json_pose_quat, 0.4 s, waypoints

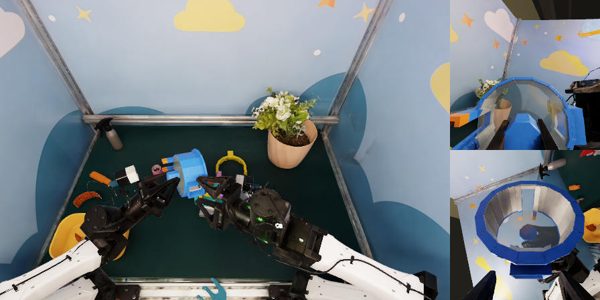R 174 -9 380, 54 83 -10, -31 9 -95, 70. L 222 71 366, 49 -76 42, -87 -43 24, 30. Camera -117 -63 898, 63 0 -77, 0 -100 0
{"right": {"position": [0.174, -0.009, 0.380], "rotation": [0.663, -0.670, 0.321, -0.088], "gripper": 0.070}, "left": {"position": [0.222, 0.071, 0.366], "rotation": [0.497, 0.504, -0.193, 0.679], "gripper": 0.030}}

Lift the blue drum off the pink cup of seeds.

{"right": {"position": [0.182, 0.002, 0.375], "rotation": [0.665, -0.666, 0.325, -0.093]}, "left": {"position": [0.223, 0.071, 0.366], "rotation": [0.497, 0.504, -0.192, 0.680], "gripper": 0.000}}
